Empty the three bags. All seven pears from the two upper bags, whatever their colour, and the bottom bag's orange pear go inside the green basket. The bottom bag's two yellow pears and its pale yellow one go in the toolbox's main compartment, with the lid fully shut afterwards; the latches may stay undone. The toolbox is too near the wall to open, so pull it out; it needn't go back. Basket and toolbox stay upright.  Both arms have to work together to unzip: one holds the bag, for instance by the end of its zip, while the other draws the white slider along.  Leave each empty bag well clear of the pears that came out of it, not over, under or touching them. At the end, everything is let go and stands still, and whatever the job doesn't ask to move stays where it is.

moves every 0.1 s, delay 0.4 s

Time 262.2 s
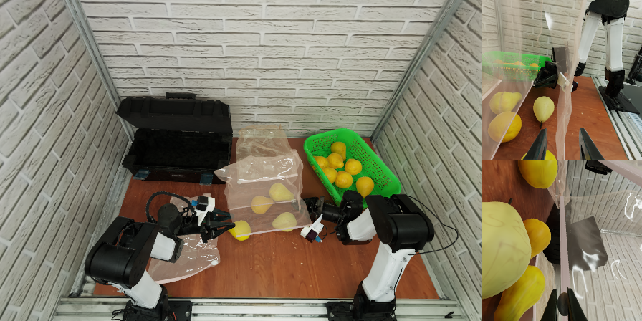C552 R546703358406509534489401493010 L493685333599498511511484402031

R507456501497507500490 L494504498490498517500
R507466501497506500490 L494505495491498514500
R512474501491509501490 L494500494493498516506
R516478502487511501490 L493499493494497517506
R517473502488511502490 L494500493494497516500
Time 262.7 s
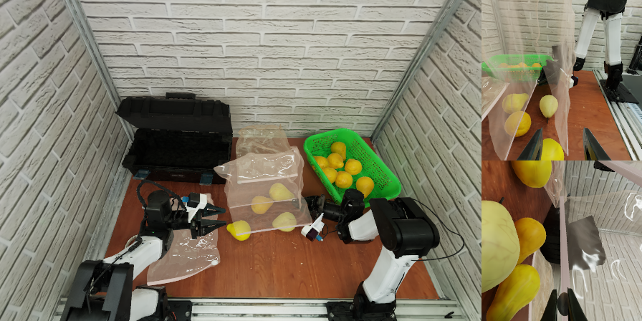C552 R546697358407508535489401492010 L488678332599506510511492401038

R523470502488513503490 L494499492495498517505
R529475503484516504490 L494495492496498518505
R526485503485514504490 L494494494497499515500
R528483502485515505490 L494494493497499515505
R530482502483515506490 L494494492496498516505
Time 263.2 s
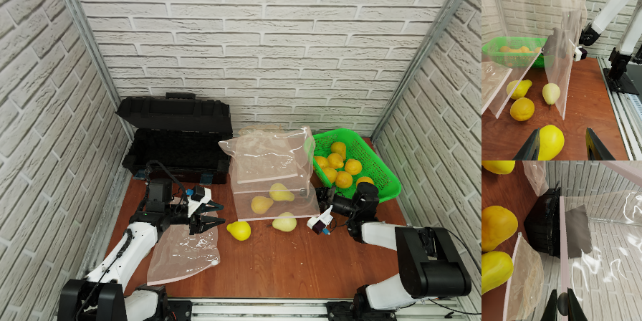C552 R550682358410508543489401496010 L486676333596523512515489402045

R527483501486514505490 L496494493497499514500
R528479501486514505490 L497493495498499515505
R531481500484515506490 L497495496497498517505
R527487500486513506490 L497495497497498515500
R529485499486514507490 L502500503497498517507
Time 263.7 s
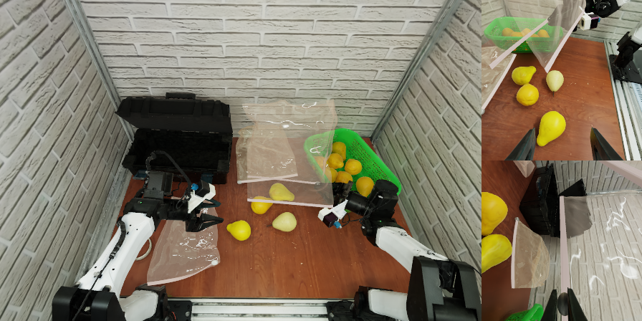C552 R562674359419511558496401513010 L485673333590540515520491402053

R530487498484515508490 L507506508496497520507
R536483499484518510490 L515513516496496523511
R537481499485518510490 L518516523497494525508
R526489497487514509490 L512513521498493520500
R525493497487513509490 L512514524499492520508
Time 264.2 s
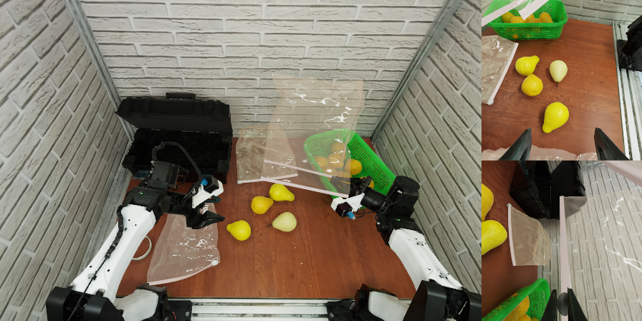C552 R573667359429515569505404527010 L486671334582556515522494403062

R526494496488513510490 L513513526500492521507
R525492497490513509490 L512510525500493519500
R525490497491513509490 L515512524499494520508
R526490497490513510490 L513514524499494521508
R524490497492512509490 L511511521499494519500
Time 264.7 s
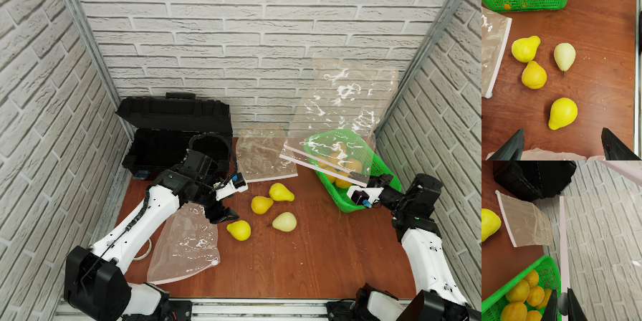C552 R586662360442520579522410539010 L495678342564575513524497403077

R525490497491513509490 L512516519499494520506
R524494498490513510490 L510517517499494521506
R525494498491513509490 L511516517499495520500
R516497498493509507490 L507517513498495518500
R508499498495505504490 L501515508498495515500
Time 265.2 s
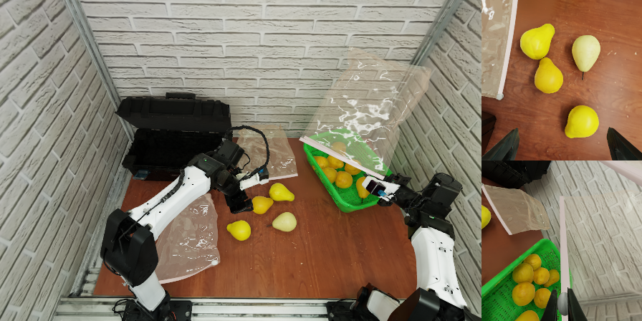C552 R596659360453523585539419543010 L506684352545588515528503404087

R502499498497502502490 L498512505498496513500
R502497498 L498508504499497511500
R502496498 L498506503499498510500
R502496499 L498505501499498508500
R501496499 L498504500499498508500
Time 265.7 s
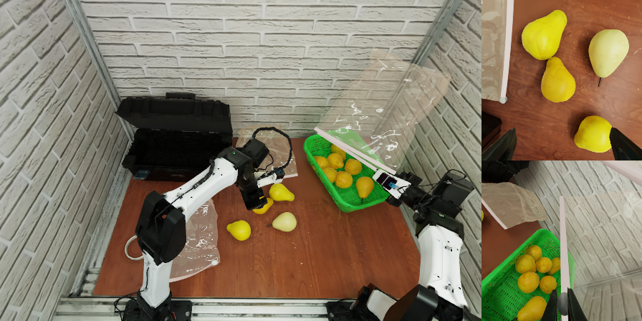C552 R603658360460527588550426545010 L513692359527595516530507405091

R500497499 L498504500499498507500
R500498499 L499504501499498507500
R500498499 L498504500498498507500
R500497499 L496502499498499506500
R499497499 L495500498498499505500
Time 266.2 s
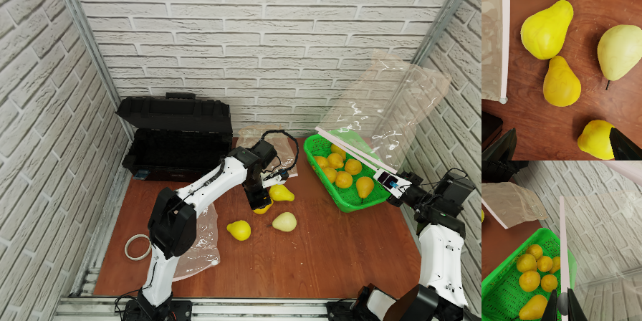C552 R603658360461528588551427546010 L515696361520597517531510405091

R499498500 L493498496499499504500
L494497497499499503500
L495497497499499503500
L495497497499500503500
L496497497
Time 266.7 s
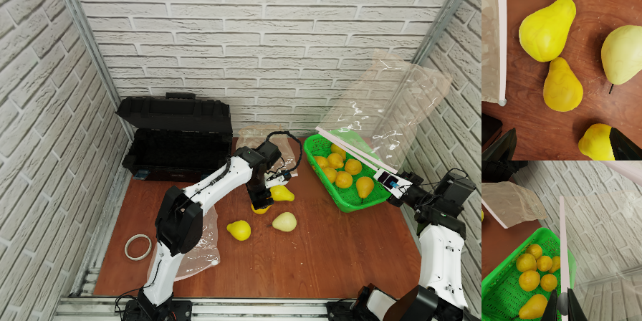C552 R604657359461527588551427545010 L516698362516597516531510406091

L497498498
L498500498
hold
hold
hold
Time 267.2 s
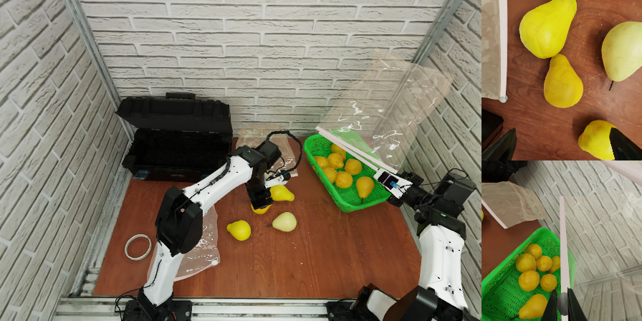C552 R604657359461527588551427545010 L515697362514598516532511406091

hold
L502515503499495499500
L504529506499491498500
L505538507498489498500
L505547507497488498500
L506548509498487498500
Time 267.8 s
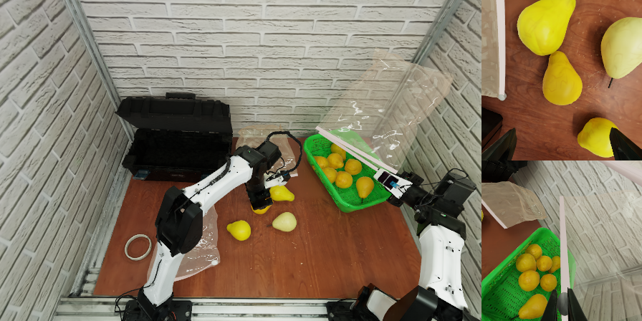C552 R604657359461527588551427545010 L515697361513598515532510406091

L505537508499489497500
L505531508500492497500
L505528508501495497500
L505530508501497498500
L504534506
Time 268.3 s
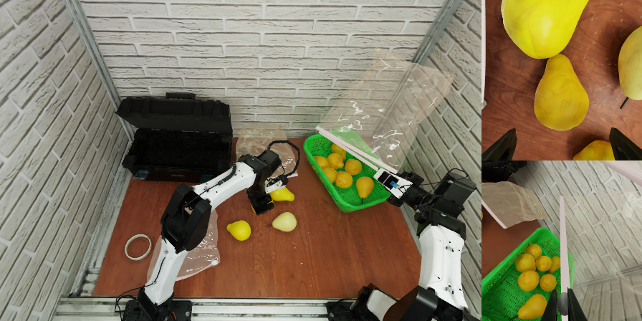C552 R604657359461527588551427545010 L516711363512598513543507410091

L502526504500498499460
L500517502500498499460
L500508502501498499464
L499506501500499499478
L498507500500499500478
